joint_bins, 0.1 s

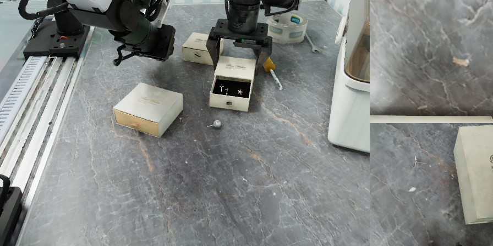R joints 64 118 63 15 -1 0, 233 160 37, 34 68 -65, 90 -44 0, 25. L joints -28 133 106 -64 0 -101, 389 100 23, -2 1 -100, 96 -28 -2, 79. Camera 247 -517 388, 4 77 -64, 100 -6 -1

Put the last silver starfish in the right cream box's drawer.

129 130 129 130 129 128 72 128 128 128 128 128 128 213
